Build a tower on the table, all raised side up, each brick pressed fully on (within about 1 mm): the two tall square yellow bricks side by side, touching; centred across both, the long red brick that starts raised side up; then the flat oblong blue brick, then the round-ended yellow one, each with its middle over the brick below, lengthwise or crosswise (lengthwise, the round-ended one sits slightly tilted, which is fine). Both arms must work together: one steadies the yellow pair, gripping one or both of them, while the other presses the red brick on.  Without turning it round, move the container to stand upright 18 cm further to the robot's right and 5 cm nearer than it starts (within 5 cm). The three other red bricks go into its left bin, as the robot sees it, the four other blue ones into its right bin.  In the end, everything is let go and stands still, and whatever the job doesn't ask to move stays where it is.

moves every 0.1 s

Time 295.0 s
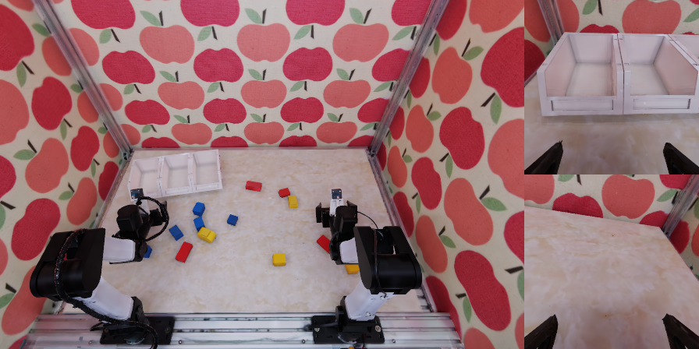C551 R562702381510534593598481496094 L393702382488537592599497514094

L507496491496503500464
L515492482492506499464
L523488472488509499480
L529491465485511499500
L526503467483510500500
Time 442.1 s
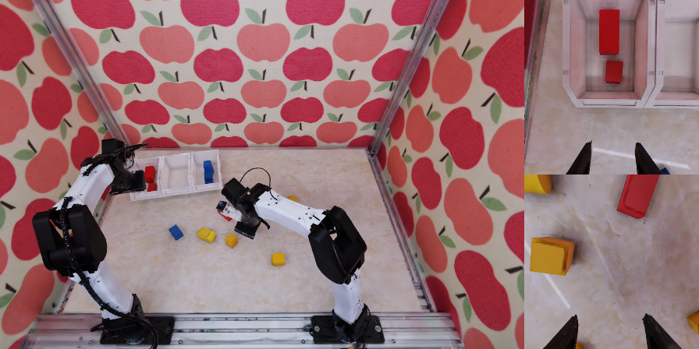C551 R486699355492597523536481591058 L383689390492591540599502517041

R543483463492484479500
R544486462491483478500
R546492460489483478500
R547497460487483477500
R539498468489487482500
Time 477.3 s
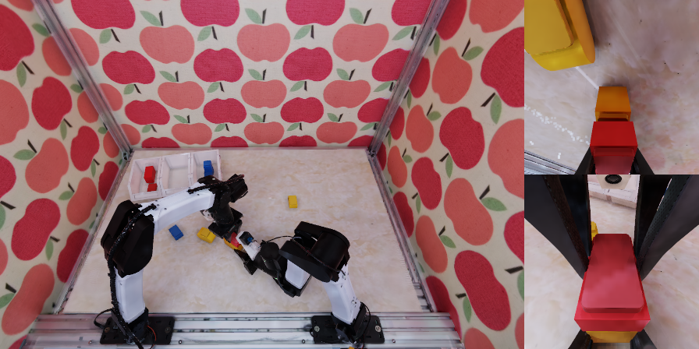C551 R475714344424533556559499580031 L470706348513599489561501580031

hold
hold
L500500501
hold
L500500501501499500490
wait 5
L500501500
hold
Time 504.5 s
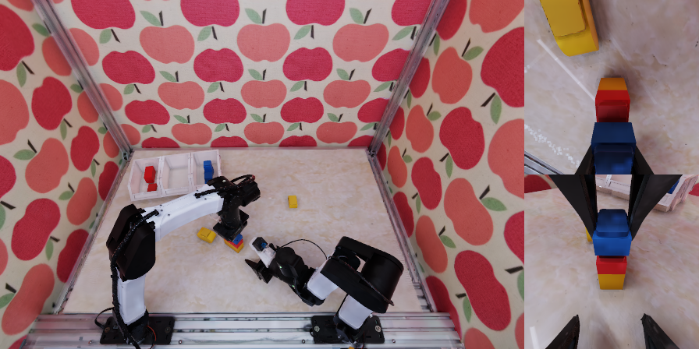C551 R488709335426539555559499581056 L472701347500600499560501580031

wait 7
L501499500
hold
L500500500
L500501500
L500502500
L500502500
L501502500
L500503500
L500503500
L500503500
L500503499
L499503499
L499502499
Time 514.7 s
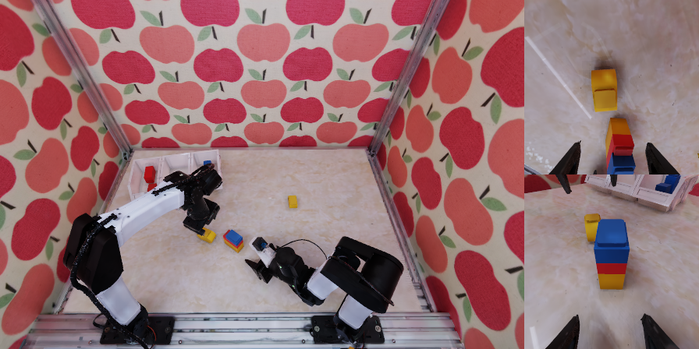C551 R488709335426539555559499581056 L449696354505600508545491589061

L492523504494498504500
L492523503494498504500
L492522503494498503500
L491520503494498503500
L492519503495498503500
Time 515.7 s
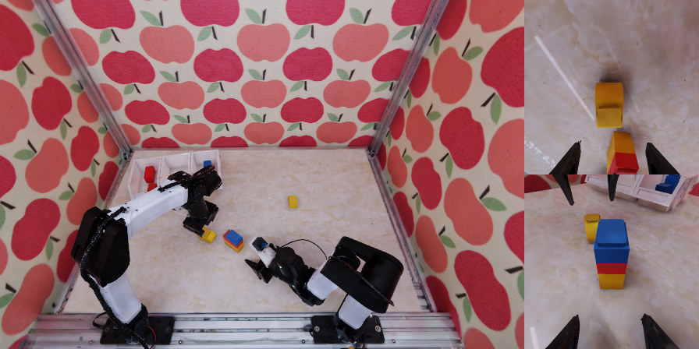C551 R488709335426539555559499581056 L447701355501600503543497590061

L496511501497500502500
L497510501497500501500
L498507501
L499503500
hold
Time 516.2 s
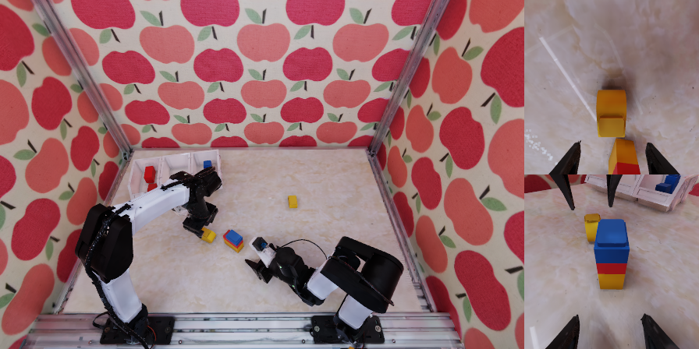C551 R488709335426539555559499581056 L446703355500600500543500590061

hold
hold
L501509499
L501516499
L500520499
L501517500
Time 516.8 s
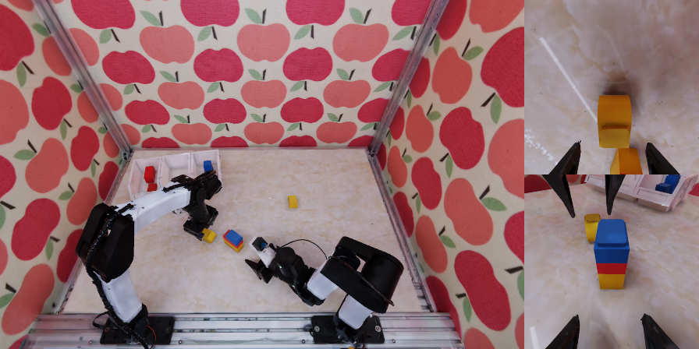C551 R488709335426539555559499581056 L445707355499600500543501590061

L502514502
L502512502
L502511502
L501512501
L501512501
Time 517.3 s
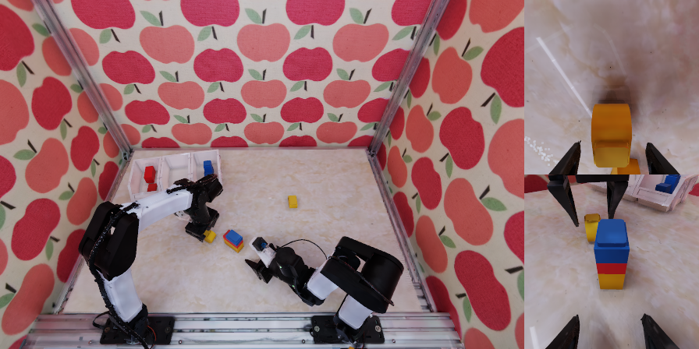C551 R488709335426539555559499581056 L446712355500600500543500590061

L501512500
L501509500
L501505500
L501503500
L500502499
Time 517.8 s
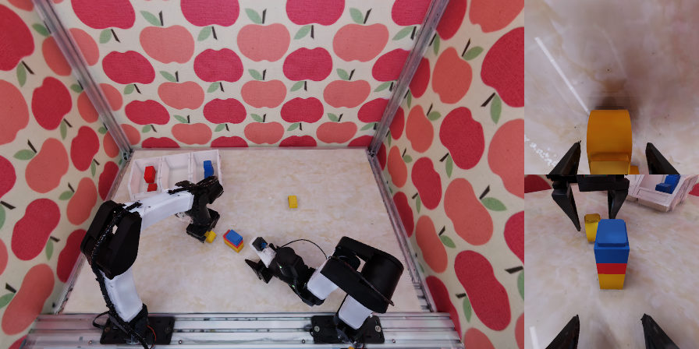C551 R488709335426539555559499581056 L446714356500600501543499590061

L500502499
L500502499
L500502499
L500502499
hold
L500501499500500500460
L500500499500500500460
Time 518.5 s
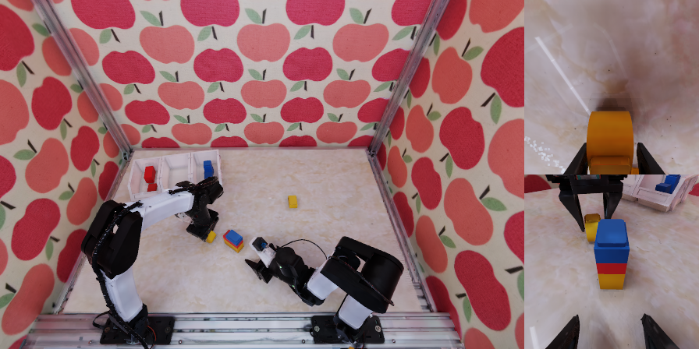C551 R488709335426539555559499581056 L446714355500600500543500590037

L500500500500500500471
L500500500500500500485
L500500500500500500485
L500500500500500500485
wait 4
L500489499500502500490
L500479499500504501490
L502473499500511501490
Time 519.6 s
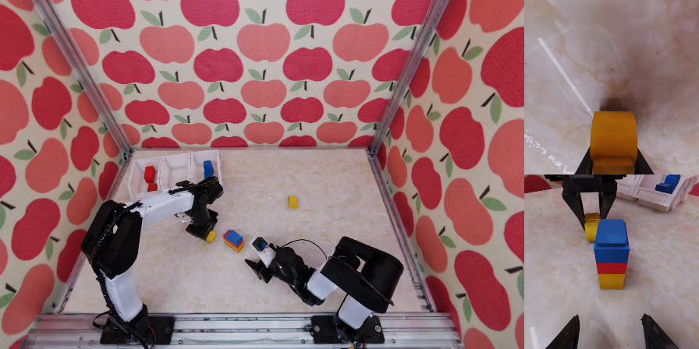C551 R488709335426539555559499581056 L446713355499600499545501589031

L504469500501518500490
L506470499501524500490
L506470496501527500490
L507469496502528500490
L509469495502529500490
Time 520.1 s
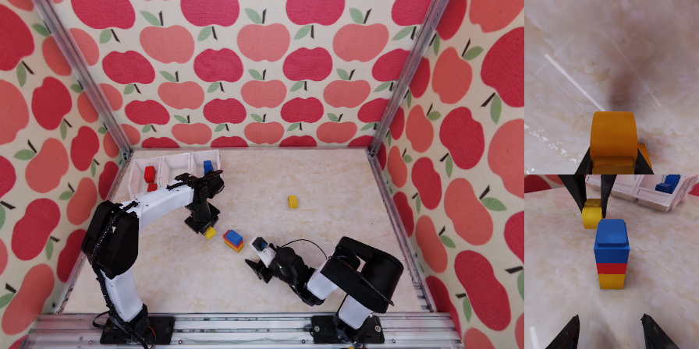C551 R488709335426539555559499581056 L447707356499600498566502575031

L510468496502530499490
L510467497502530499490
L511468497502530499490
L511469495502530499490
L512471494502530500490
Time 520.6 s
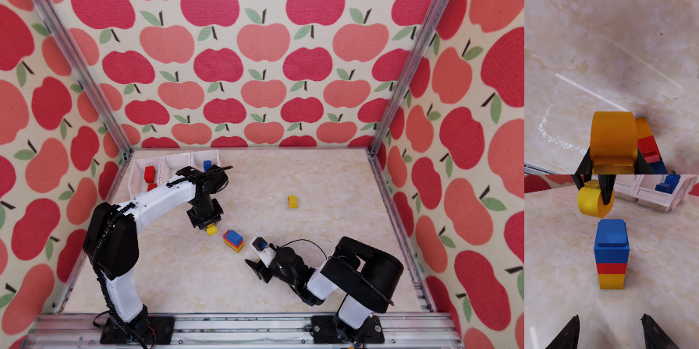C551 R488709335426539555559499581056 L451699356499600499588501548031

L512472494502530500490
L512473494502530500490
L512474495501529500490
L512476495501529500490
L513478495501529500490
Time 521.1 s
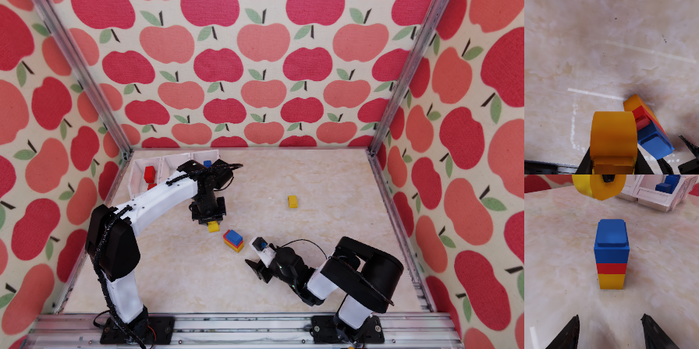C551 R488709335426539555559499581056 L456691355500600501599500516031

L514482493500530501490
L515484493500530501490
L517486493500530501490
L517487493500529501490
L518490493500529501490
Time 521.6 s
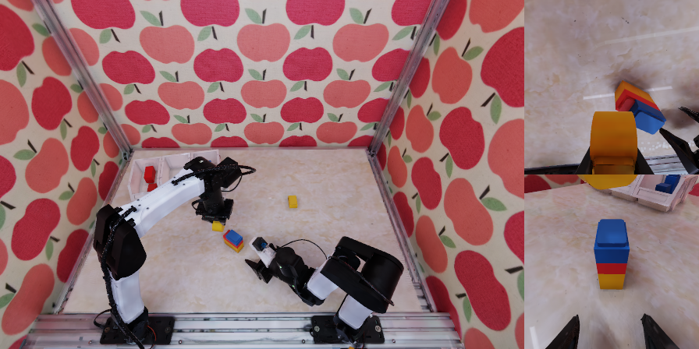C551 R488709335426539555559499581056 L462687353500600500598500482031

L519493492501529501490
L518497492501529500490
L517500493501529500490
L515502495501527500490
L513504497502524499490
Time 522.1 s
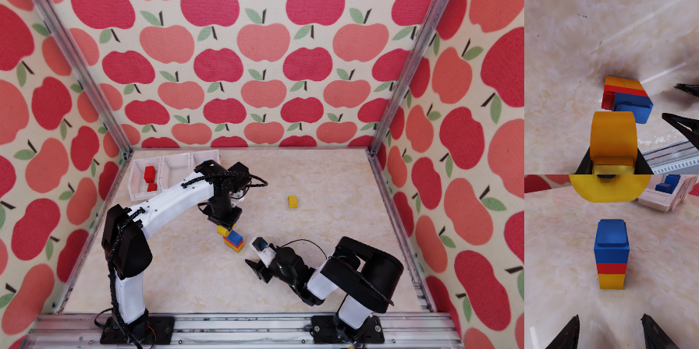C551 R488709335426539555559499581056 L467689350499600499587500451031

L511501499502517499490
L509502499502511498490
L508503499502507499490
L509506498502504499490
L510506497502503499490
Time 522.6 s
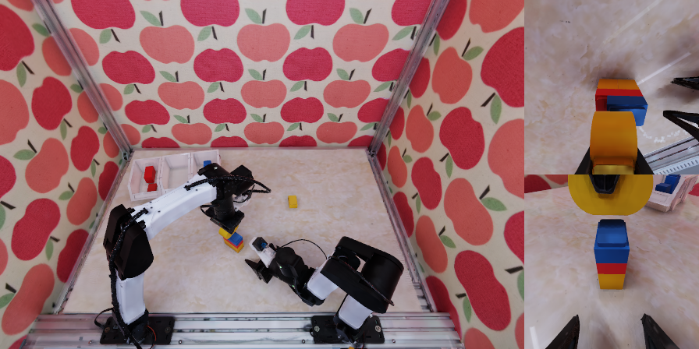C551 R488709335426539555559499581056 L469691349499600499581500441031

L510506497502503499490
L508503499502502499490
L507501500
L506499501
L505499501
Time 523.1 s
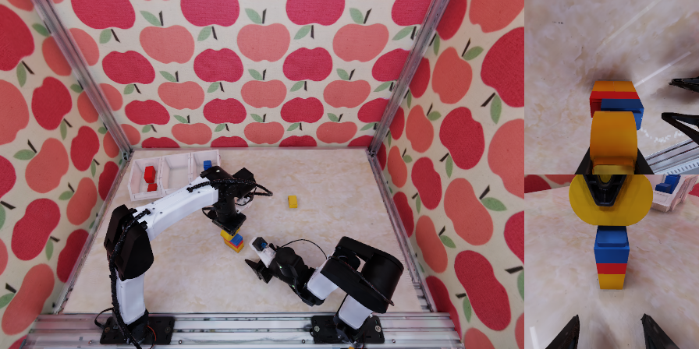C551 R488709335426539555559499581056 L470692349499600499580500440031

L505499500
L505499500
L504499500
L502499501
hold
hold
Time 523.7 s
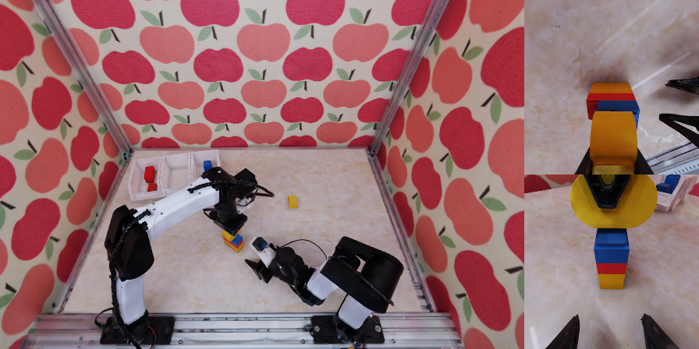C551 R488709335426539555559499581056 L471692348499600500580500439031

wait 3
L500500500
L500501500
L499502500500499499490
L499502499
L498503499
L498501499
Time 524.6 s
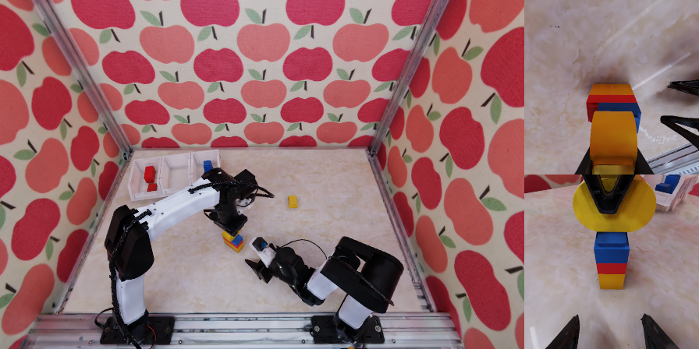C551 R488709335426539555559499581056 L471693349499600500580501439031

hold
L499499498
L499498498
L499498498
L499498498
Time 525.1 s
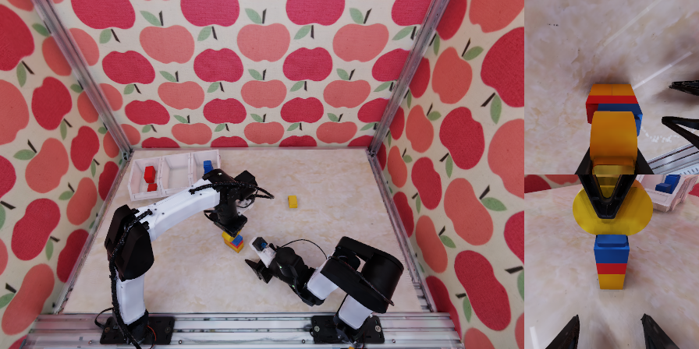C551 R488709335426539555559499581056 L471694348499600500580501439031

L500497499
L500496499
L500495500
L500495500
L500496500
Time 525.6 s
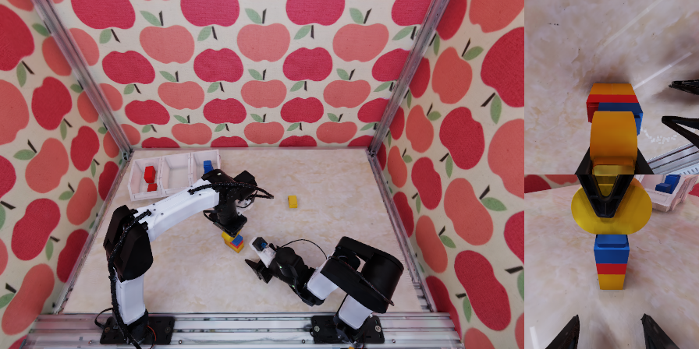C551 R488709335426539555559499581056 L470694348499600500580501440031

L500498500
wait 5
L501501500
hold
L501501499
L501502499
L501502500
L500503500
L500503499
L500504499
L501503499
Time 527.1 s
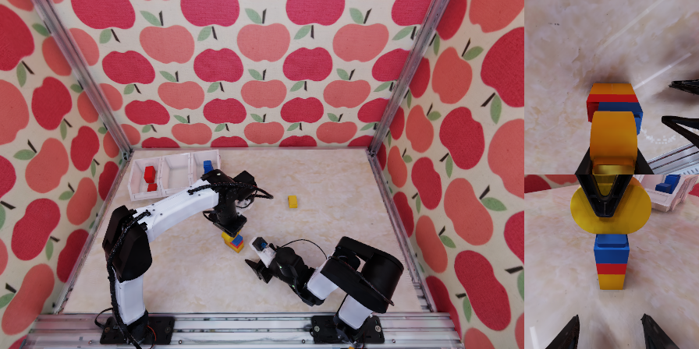C551 R488709335426539555559499581056 L470694348500600501580501440031

L501501500
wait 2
L501501500
L501502500
L500502500
L500503500
L500504500
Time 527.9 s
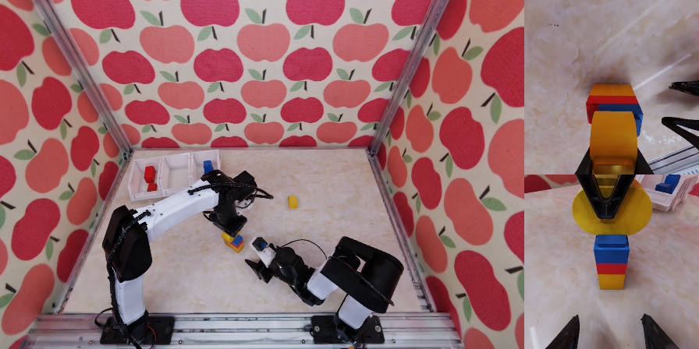C551 R488709335426539555559499581056 L471694348500600501580501440031

L500504500
L500505500
L500506499
L500505499
L500503500
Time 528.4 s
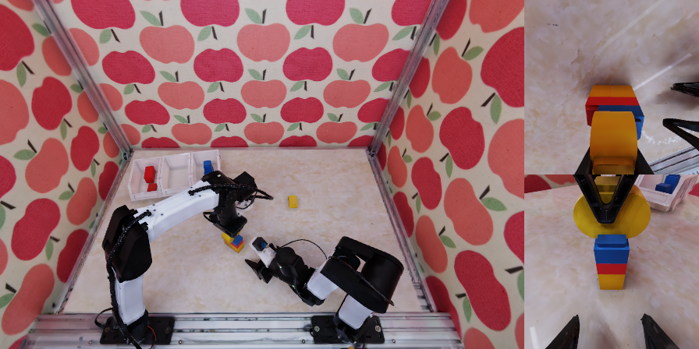C551 R488709335426539555559499581056 L471695348500600501580501440031

L500503500
L500503500
L500503500
L500503500
L499503500
L499503499
L499503499
L500503499
L500503499
L499503499
L499503500
L500500500
L502498500
L502498501
L502498501
L501498502500500500532
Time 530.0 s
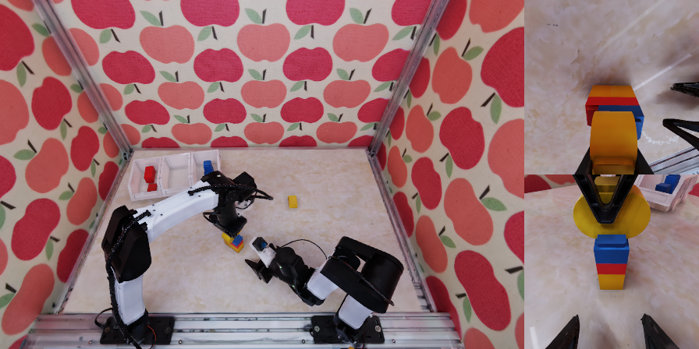C551 R488709335426539555559499581056 L471695348500600501580500440034

L501498502500500500532
L501498502500500500523
L502498501
L502497501
L502496502
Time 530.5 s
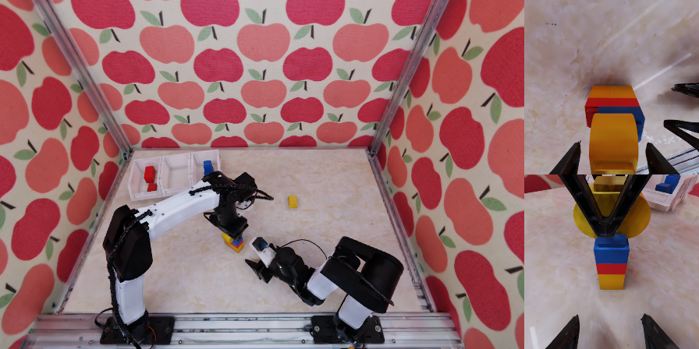C551 R488709335426539555559499581056 L471696348500600501580501440061

L501496502
L500497501
hold
hold
hold
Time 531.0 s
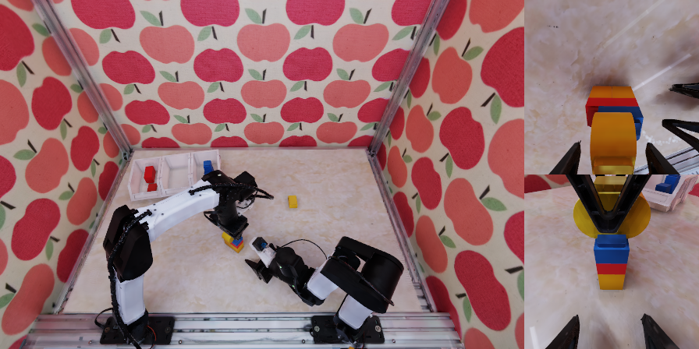C551 R488709335426539555559499581056 L471695349500600501580501440061

hold
L500490500
L500481499
L498468501502498499500
L495460501502495499500
L481455510503491498485
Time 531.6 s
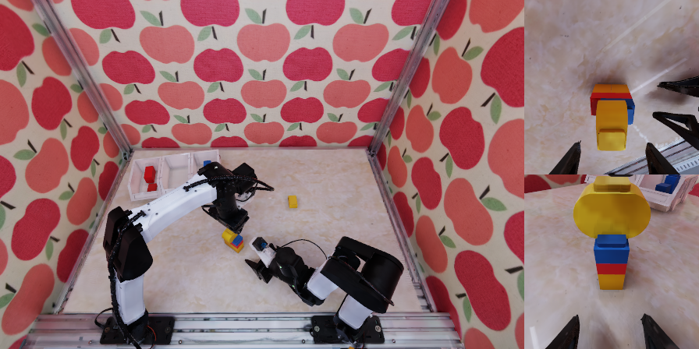C551 R488709335426539555559499581056 L472685350503600504581500441058

L469452519504488498485
L458464526504486498491
L456473527504487498500
L459481525505490498500
L474484516505495498500
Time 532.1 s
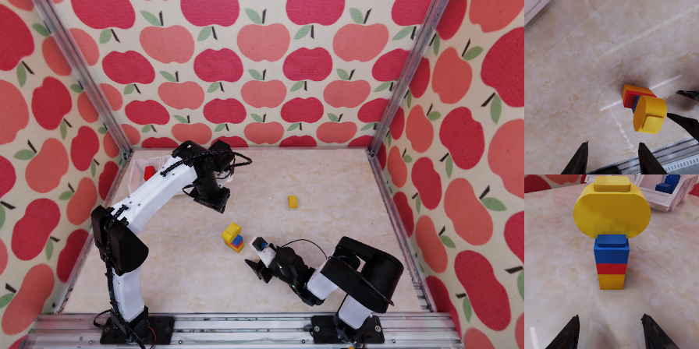C551 R488709335426539555559499581056 L458676361504600507590499456047

L475484519507495497500
L474485523508495497500
L468485529509493496500
L474485525509495497500
L476487526510495497500
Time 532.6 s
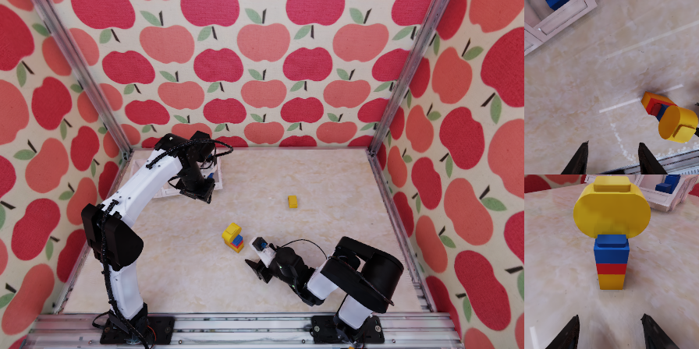C551 R488709335426539555559499581056 L447675369504599509594499465047

L476489528511495497500
L472491533511494496500
L475492528510495497500
L475494528510495498500
L476497530510495498500
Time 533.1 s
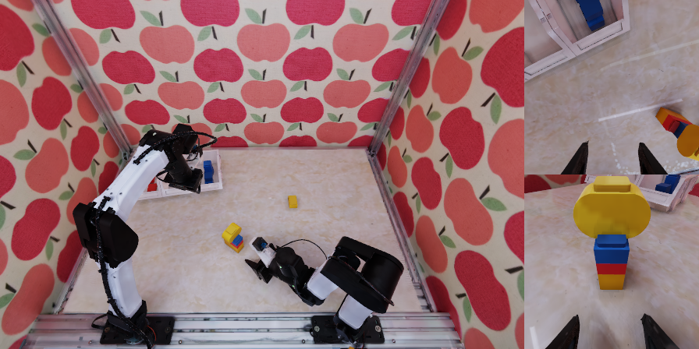C551 R488709335426539555559499581056 L437674378505598517596499474047

L472500534510494498500
L476501528508495499500
L476505530507494499500
L477509532507494499500
L472512537508493499500
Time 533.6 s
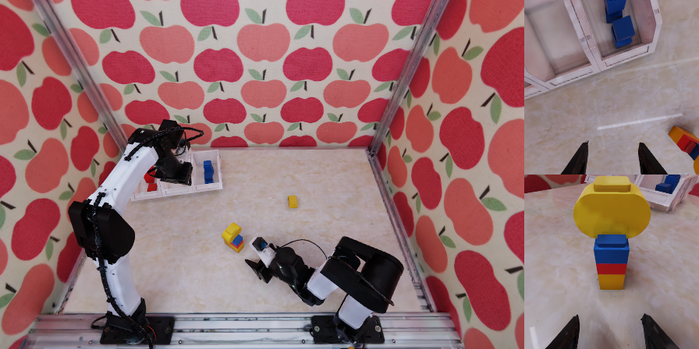C551 R488709335426539555559499581056 L427676387505597524598499483047

L476507532508494499500
L476507532508495499500
L476508534509495500500
L471510538509493500500
L475507533509494500500
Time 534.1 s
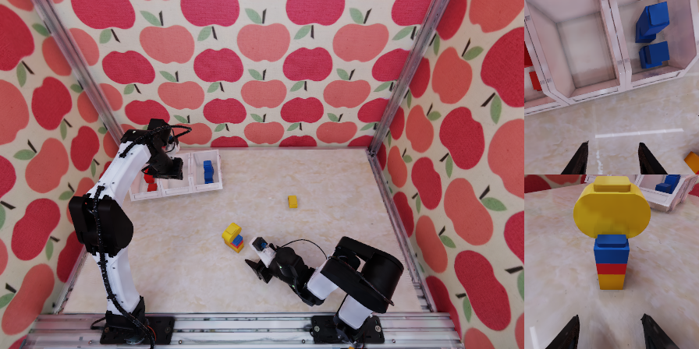C551 R488709335426539555559499581056 L416681396503596529600499492047

L475506534509494500500
L474506535510494500500
L469508540511492501500
L474508533509493501500
L474508533509493501500
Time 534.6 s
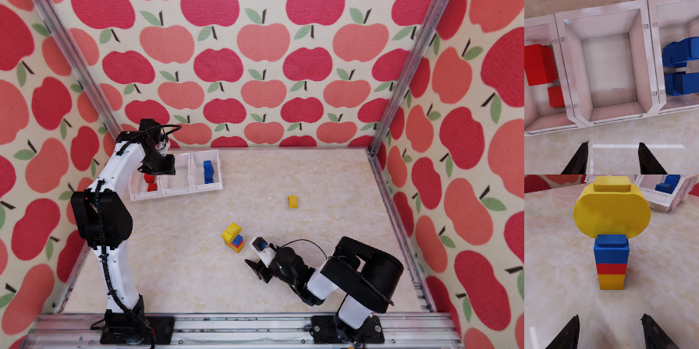C551 R488709335426539555559499581056 L406686406500594534600499501047

L475507534510493501500
L473507536510492501500
L473508533509492501500
L476507528509492502500
L480505524508493502500
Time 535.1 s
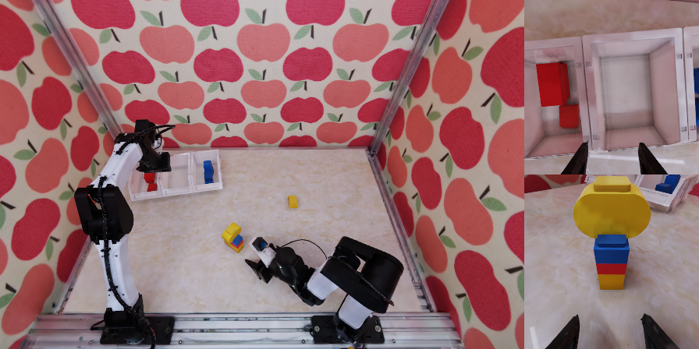C551 R488709335426539555559499581056 L399690414498592539600499508047

L483503522508494502500
L485505519507495502500
L485505518506495502500
L486503516506495502500
L486503515505495501500
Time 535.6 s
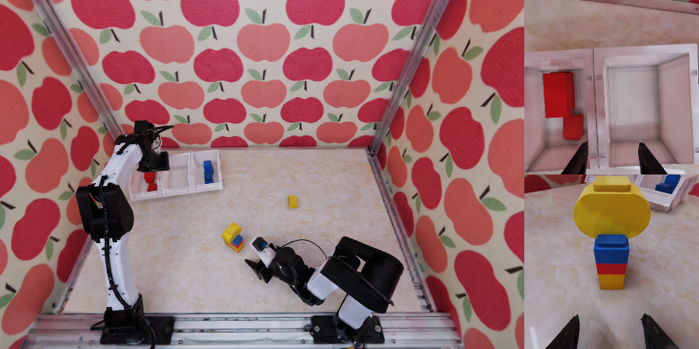C551 R488709335426539555559499581056 L396693417496591541599499511047

L486503516506495502500
L486502515506496502500
L488500513505496502500
L490499511505497501500
L491500510504497501500
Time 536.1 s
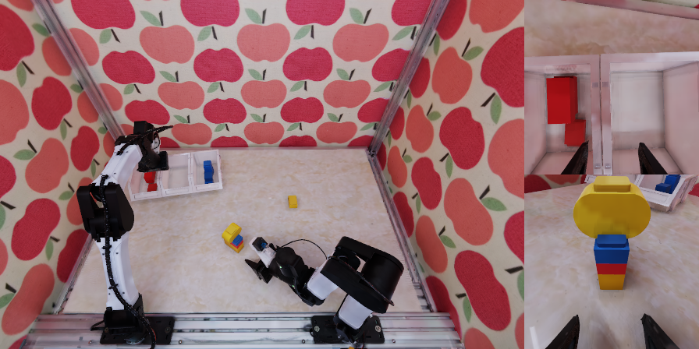C551 R488709335426539555559499581056 L394694419495590543599500513047

L491499510504497501500
L492499509504498501500
L492498509504498501500
L493498508504498501500
L495499505503498501500
L498500503
